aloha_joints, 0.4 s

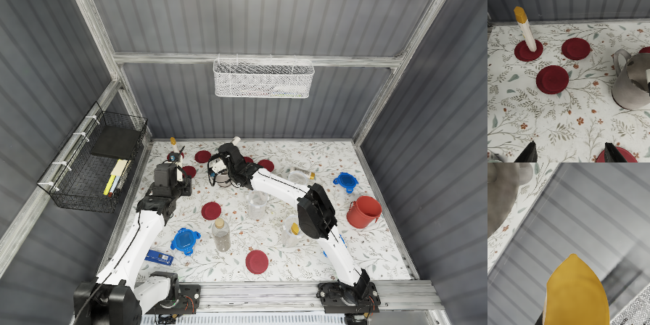R joints 48 136 118 -7 36 -109, 510 110 196, 92 15 -36, 20 59 78, 25. L joints -5 65 49 -21 -4 -3, 352 283 208, 81 -1 -59, -2 -100 0, 51. Camera -125 66 893, 63 -2 -78, -1 -100 1
[-0.092, 1.127, 0.852, -0.362, -0.076, -0.045, 0.53, 0.835, 2.369, 2.060, -0.126, 0.626, -1.899, 0.26]

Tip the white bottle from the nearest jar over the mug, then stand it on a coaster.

[-0.092, 1.127, 0.852, -0.362, -0.076, -0.045, 0.53, 0.783, 2.342, 2.021, -0.129, 0.413, -1.376, 0.14]
